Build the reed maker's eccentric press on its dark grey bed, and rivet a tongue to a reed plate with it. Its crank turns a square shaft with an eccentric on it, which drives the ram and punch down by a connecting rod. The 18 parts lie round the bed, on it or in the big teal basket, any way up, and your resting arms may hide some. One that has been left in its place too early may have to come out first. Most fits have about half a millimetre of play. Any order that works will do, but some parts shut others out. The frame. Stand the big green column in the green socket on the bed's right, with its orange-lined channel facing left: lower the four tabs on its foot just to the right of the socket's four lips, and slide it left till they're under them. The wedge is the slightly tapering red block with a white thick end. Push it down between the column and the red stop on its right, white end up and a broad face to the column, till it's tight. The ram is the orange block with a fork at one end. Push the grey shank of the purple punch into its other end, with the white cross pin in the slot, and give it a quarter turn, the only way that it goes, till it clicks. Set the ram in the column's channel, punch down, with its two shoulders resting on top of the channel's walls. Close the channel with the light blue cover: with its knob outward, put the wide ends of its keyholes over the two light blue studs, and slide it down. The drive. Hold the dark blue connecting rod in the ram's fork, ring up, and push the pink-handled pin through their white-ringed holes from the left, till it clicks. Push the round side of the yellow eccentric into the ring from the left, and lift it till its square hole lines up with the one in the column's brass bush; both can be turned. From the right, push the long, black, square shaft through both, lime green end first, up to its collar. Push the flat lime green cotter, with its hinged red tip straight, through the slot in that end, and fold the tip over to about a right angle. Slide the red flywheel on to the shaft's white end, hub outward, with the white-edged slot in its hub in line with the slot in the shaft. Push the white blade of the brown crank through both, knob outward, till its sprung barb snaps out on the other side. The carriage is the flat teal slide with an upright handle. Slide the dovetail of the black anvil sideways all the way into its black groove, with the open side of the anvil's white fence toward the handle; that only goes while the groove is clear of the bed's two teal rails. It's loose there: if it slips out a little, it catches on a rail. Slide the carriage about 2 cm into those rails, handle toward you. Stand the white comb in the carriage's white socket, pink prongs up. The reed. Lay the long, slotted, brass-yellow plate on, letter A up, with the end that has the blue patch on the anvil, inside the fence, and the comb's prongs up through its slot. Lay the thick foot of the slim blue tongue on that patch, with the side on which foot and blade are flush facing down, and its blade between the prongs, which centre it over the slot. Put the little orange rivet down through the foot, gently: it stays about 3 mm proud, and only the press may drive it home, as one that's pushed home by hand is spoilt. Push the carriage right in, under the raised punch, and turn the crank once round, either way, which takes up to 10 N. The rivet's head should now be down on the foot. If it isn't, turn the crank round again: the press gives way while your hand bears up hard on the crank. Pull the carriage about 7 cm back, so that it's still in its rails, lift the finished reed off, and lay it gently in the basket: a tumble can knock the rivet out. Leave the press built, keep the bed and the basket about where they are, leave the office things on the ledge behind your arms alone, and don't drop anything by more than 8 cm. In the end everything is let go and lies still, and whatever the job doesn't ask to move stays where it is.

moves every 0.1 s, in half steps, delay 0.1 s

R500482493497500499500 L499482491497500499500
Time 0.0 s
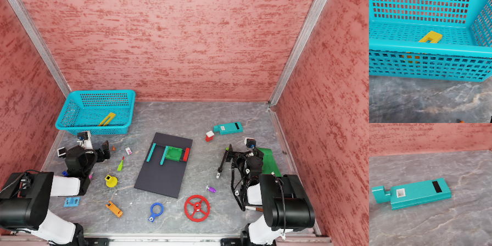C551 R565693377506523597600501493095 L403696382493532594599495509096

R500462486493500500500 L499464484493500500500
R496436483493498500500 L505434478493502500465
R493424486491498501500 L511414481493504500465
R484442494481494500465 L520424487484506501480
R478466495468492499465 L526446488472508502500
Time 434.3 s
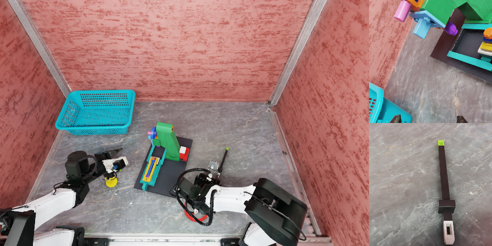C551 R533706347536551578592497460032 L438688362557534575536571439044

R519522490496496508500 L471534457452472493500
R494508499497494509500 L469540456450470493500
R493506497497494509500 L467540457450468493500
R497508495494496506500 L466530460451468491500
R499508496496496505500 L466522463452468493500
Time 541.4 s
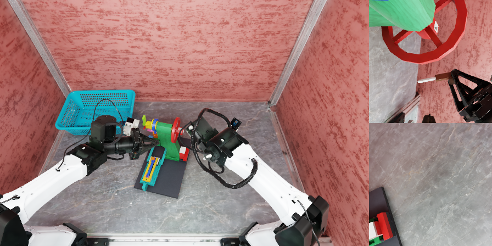C551 R531658356525576560582516445050 L478657357588534533532406511000

R441426570532478476490 L503518512
R443430566532480479490 L502514506
R439428567533478478490 L501506502
R439426567533478478490
R439426564533480481490
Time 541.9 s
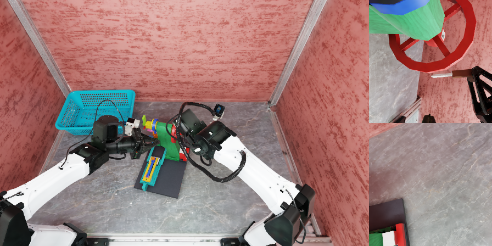C551 R522650364525566571591507460050 L478659359587535534533406513000

R436424566533482481490
R437428561533482481490
R438430558532484483490
R452442546528488491490
R453454541526494495490
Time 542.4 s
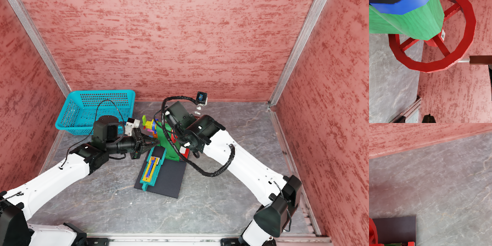C551 R513643372523556579596497474050 L478659359587535534533406513000

R453464534522496500490
R450472533521498503490
R452476529519500504490
R458474528521500506490
R460470526521502506490
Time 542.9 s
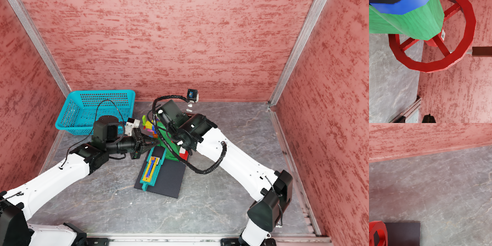C551 R508643375523554581597493477050 L478659359587535534533406513000

R467468522520502508490
R468470521520502508490
R470474520518504510490
R468476521518504510490
R467480522518504510490
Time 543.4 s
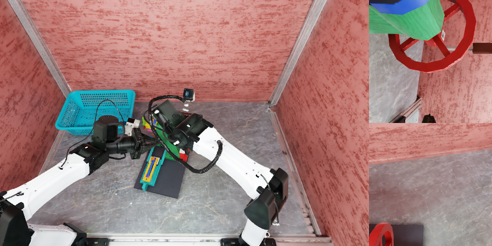C551 R506643376523553582597493478050 L478659359587535534533406513000

R472478519517504511490
R473474518517504511490
R478472517518504512490
R478472517518504512490
R478474514517504511490
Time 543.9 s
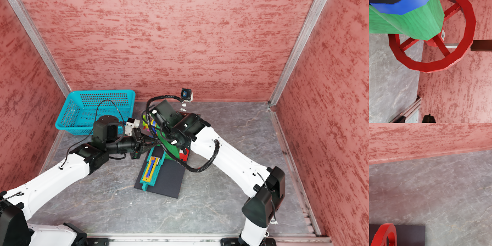C551 R505644376523553582597492478050 L478659359587535534533406513000

R478474514517504511490
R481476515517504511490
R486482512513502508490
R494488509509502506490
R496494505
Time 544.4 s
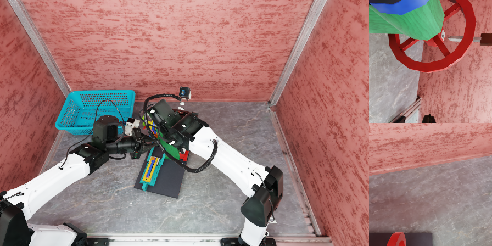C551 R503640378522548585597498476050 L478659359587535534533406513000

hold
hold
R499504498
R499504498
R499504498
R500504500
R502504499
R502504499
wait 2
R499504498502500499490
R498506497504500499490
R498508494506498498490
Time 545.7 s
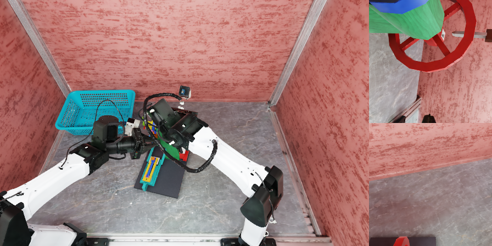C551 R502641378522547586597499476050 L478659359587535534533406513000

R500506493508498497490
R502494492509500499490
R503482491509500503490
R503480491509500503490
R504480492509498506490
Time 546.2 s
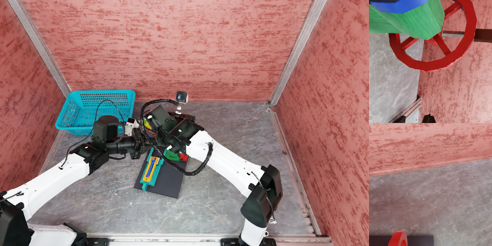C551 R501645378523545586597495476050 L478659359587535534533406513000

R504480492508498504490
R504480492506498506490
R504480492506498506490
R504480492506498506490
R504480495505498504490
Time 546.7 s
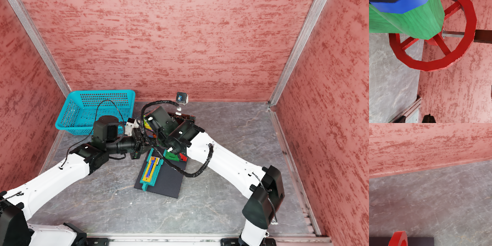C551 R501644377522543587597496477050 L478659359587535534533406513000

R502484496
R502492499
hold
hold
hold
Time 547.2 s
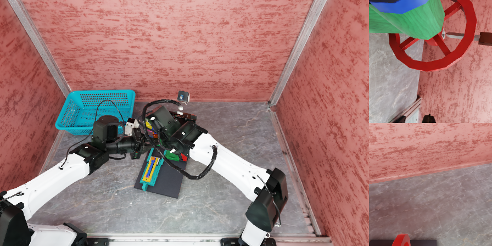C551 R501642377521542588597499477050 L478659359587535534533406513000

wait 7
R500504500
R500506500
R500508500
R501510502
R500514500
R500516500
R498514501
R499512503
R500514500
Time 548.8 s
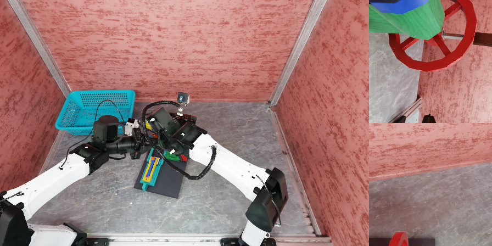C551 R502644377522542588597497477050 L478659359587535534533406513000

R500514500
R500510500
R502506499
R502504499
R502504499
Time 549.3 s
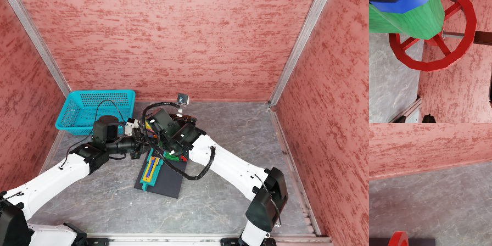C551 R502645377522542588597497477050 L478659359587535534533406513000

R502504499
R500504500
R500504500
hold
hold
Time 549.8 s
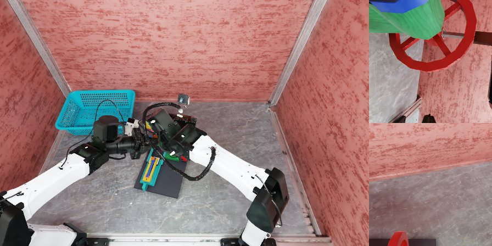C551 R502645377521542588597498477050 L478659359587535534533406513000

hold
R500508500
R500512500
R500516500
R500520500
R500518500
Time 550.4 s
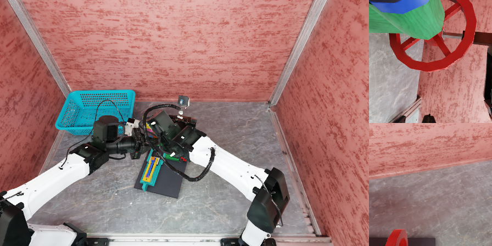C551 R502647377522542588597498477050 L478659359587535534533406513000

R500516500
R500512500
R500510500
R500514500
R500518500
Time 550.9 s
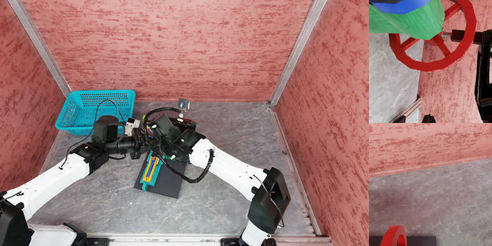C551 R502651377521542588597498477050 L478659359587535534533406513000

R500516500
R498514501
R500512500
R500516500
R498516501
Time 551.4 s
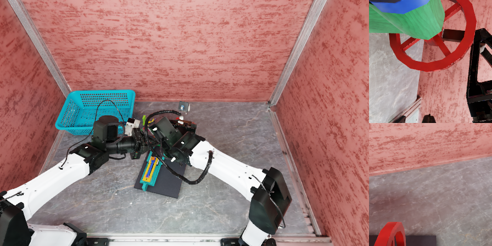C551 R502653377521541589597499477050 L478659359587535534533406513000

R498514501
R498514501
R498514501
R497514499
R498514501
R498514501
R497514499
R497514499
R498514501
R498512501
R497514499
R497514499
R498512501
R500506500
R500500500
R500496500
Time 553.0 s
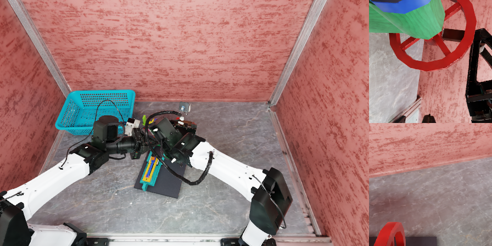C551 R502653377521541589597500477050 L478659359587535534533406513000

R500490500
R500486500
R500480500
R502480499
R502482499
R502482499
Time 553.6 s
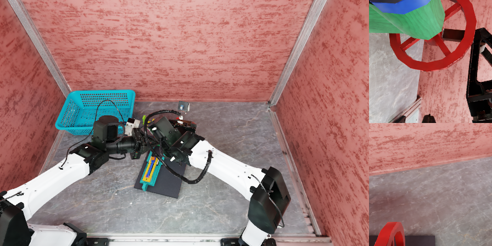C551 R502653377522542588597498477050 L478659359587535534533406513000

R502482499
R502482499
R502482499
R502482499
R502482499
R502484499
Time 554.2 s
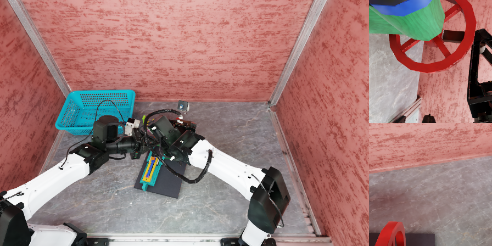C551 R502652377521543588597497478050 L478659359587535534533406513000

R503484501
R503484501
R503484501
R500484500
R503484501
R503486501
R503488501
R503488501
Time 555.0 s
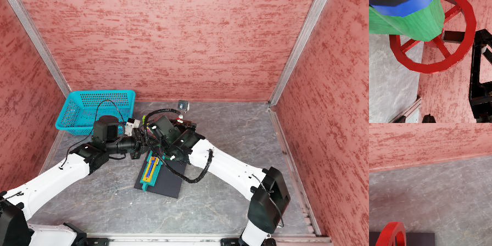C551 R502652377521544588598496478050 L478659359587535534533406513000

R503488501
R503488501
R501488502
R501488502
R503488501
R500490500
R502490499
R503490501
R503490501
R503492501
R503492501
R503492501
R503492501
R500492500
R500492500
R502492499
R503498501500502500490 L492512488509498513532
R503506501 L485524477517496529532
R504506502499502498514 L475534466525496541522
R506504501499502498509 L467532464530494545500
R507504500499500498508 L462536468532492548500
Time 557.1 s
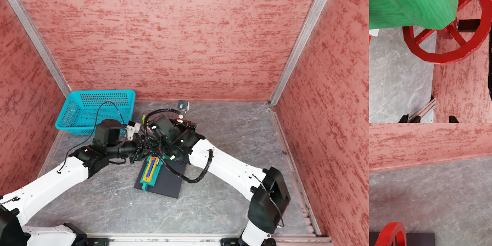C551 R503650377522542588597498477060 L477662354582544536546411505032

R501516497493498497500 L460546469530492549500
R492532498488496493500 L459552470531492551500
R489542498485496491500 L456554474531490551500
R484536494485494491500 L455554475533488550500
R482528488485494491500 L454552478533488550500
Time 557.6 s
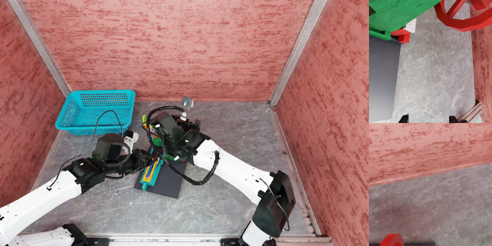C551 R504645376522538590597502476059 L473672344568558545569428490032

R480522477483494492500 L453554480533488550500
R476520463482494495500 L453552483536486551500
R477524462485494510500 L453556483536486551500
R486532464485496522500 L450556483535486549500
R496540476486498533500 L450556485536484548500
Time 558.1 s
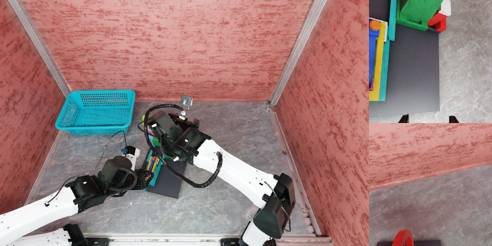C551 R503638372519538591596510476059 L468684335550567555586454479032

R496550483485498539500 L451554487537484545500
R488566489482494541500 L453556488537484545500
R479574494481492544500 L456552491540482543500
R477576498481492544500 L458554492539484541500
R476572499483492543500 L458550492536484536500
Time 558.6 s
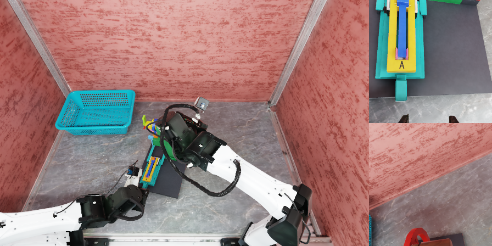C551 R506635368510539592589539474059 L463700327531568566595486471032

R473568499483490533500 L462530501531484525500
R471566500484490534484 L473504513525484512500
R473568499485490539484 L480490520519484504500
R476568499485490543491 L484486520514486500500
R474566498487490545500 L484492515511488502500
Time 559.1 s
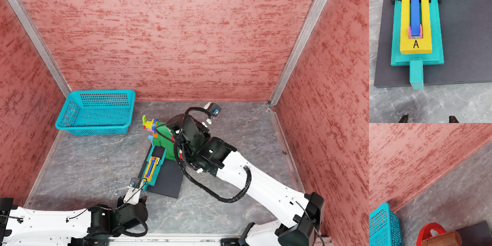C551 R508636367500538593575561475043 L460704325523564573596498472032

R473564499488490547500 L484494513509490503500
R471566500487490549500 L483496511508490504500
R471568500487490549500 L487496509507492503500
R469566501487488549500 L489498505504494502500
R468564499490488550500 L492500503
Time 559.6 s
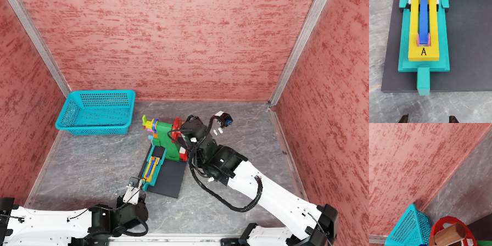C551 R510638365490533594550583476043 L459703327520561577597499476032

R468564499490488550500 L493502500
R468564499490488550500 L494504499
R468562499490488550500 L496504498
R469562501491486549500
R470562498491486549500
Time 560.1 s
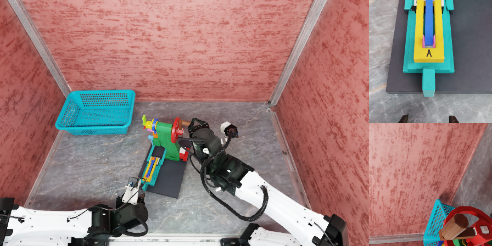C551 R511640364482525595519596479043 L458703327518561577597500477032

R471564500492486542500
R468562499490486535500
R469562501491486530500
R469560501489486519500
R471558503488484510500
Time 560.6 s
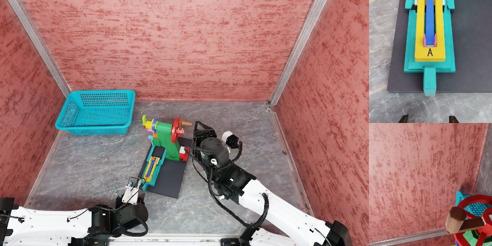C551 R512643363477517596494598481043 L458703327518561577597500477032

R469554504487484502500
R469556504488484496500
R468560502486484493500
R468564502485484491500
R471558503486486490500
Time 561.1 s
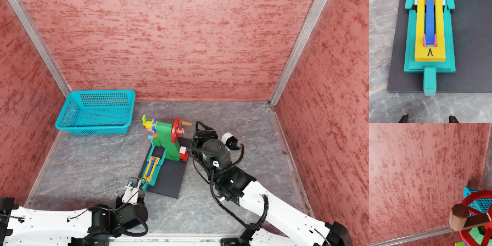C551 R511644363475516595490598481043 L458703327518561577597500477032

R476546504487488492500
R484526501492492496500
R493510500
R499504498
hold
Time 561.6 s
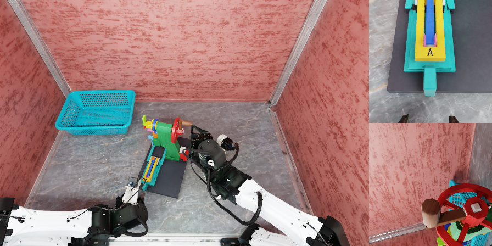C551 R508649363470521593494597476043 L458703327518561577597500477032

hold
hold
hold
hold
hold
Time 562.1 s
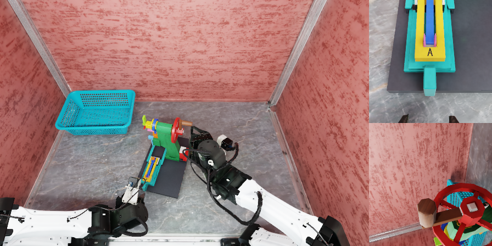C551 R508650363470523593495597475043 L458703327518561577597500477032

hold
R497500514 L508510519
R493502526 L512522540502500499500
R492502524 L514520536
R487494528504498502500 L517518532
R485480532509496506500 L523506528504506495500
R482476538509496506500 L520510530504504495500
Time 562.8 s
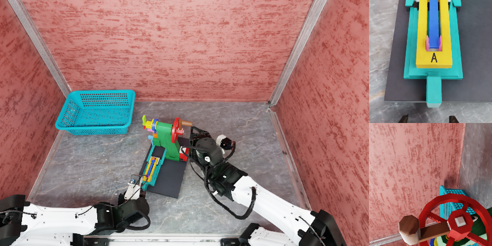C551 R509655367473527593497596472043 L459707332518562576597501477032

R478474536511496505500 L514514532
R476466533512494507500 L516514528
R478462529512494507500 L517508525
R480464525512494507500 L514504522
R479468523511494505500 L511502517
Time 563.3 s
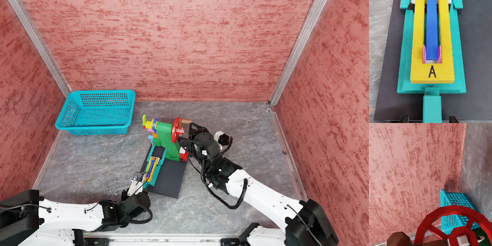C551 R508656373474526593496596472043 L460711336518562576597501477032

R478472522509494503500 L509502513
R478472522509494503500 L508504512
R478472517508494502500 L507502510503500501487
R478474514508492502500 L504500509503500501487
R479474512508492502482 L503498508503500501492
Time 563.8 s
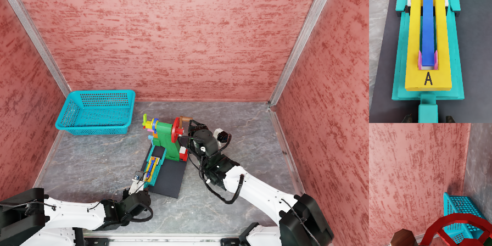C551 R507656376475525593495596473043 L461712337519562576597500476020

R481476508507492503482 L504496509
R482480505506494501490 L503498508
R484484505506494501500 L503498508
R486480504506496501500 L503498505
R488480503506496501500 L502496503
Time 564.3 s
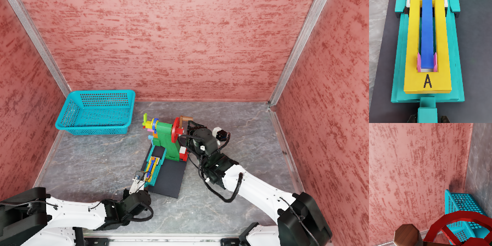C551 R506656377472524593495596473025 L461712337519561577597501476020

R492482503506498501475 L502496503500498500491
R497486502504498502475 L501496502500498500491
R498492501503500501491 L501496502500498500494
L501496502
L501496502
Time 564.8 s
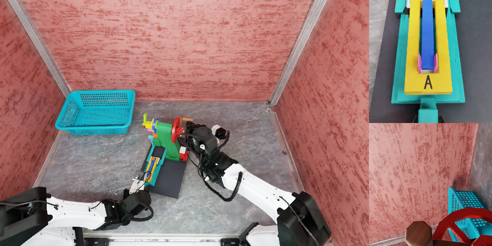C551 R505653377471522593495597475000 L461712337519561577597501476012

hold
hold
hold
hold
hold
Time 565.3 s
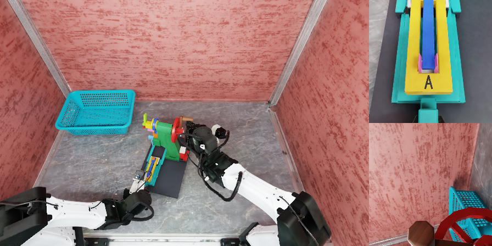C551 R505653377471522593495597476000 L461712337518562577597501477012

hold
R503500501500500500536 L503498505
R503502501500500500536 L503498508
R502502499500500500523 L504498514
L507498517
L509498525502502499500
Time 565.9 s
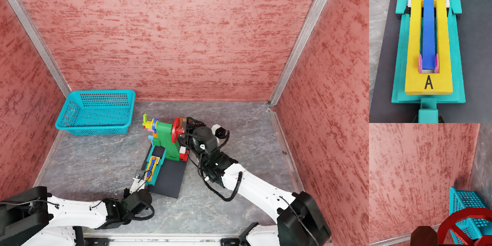C551 R505653377471522593495597476036 L461712339517562577597501477012

L510498529
R501502504 L509498535
R501504512 L510498537
R499504517 L511498538
R497504521 L511498538
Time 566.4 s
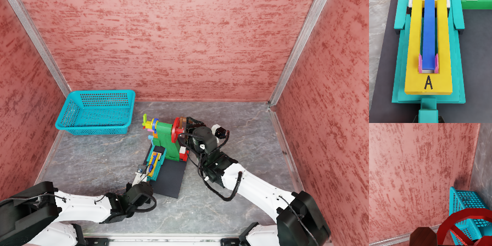C551 R505654378471522593495597476036 L463712345517562577597501478012

R497498521 L511498538
R496494519 L510498537
R496494519 L508500533
R497496521 L508500531
R496498515 L507500529
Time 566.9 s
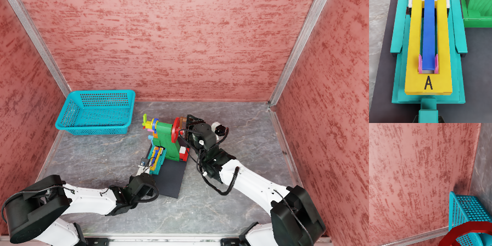C551 R505654382472522593495597475036 L464711351517562577597501477012

R496498508 L507500524
R495496503 L505500518
R494494502 L504496517503502498500
R495496503 L504494517505500497500
R497496502 L504492514
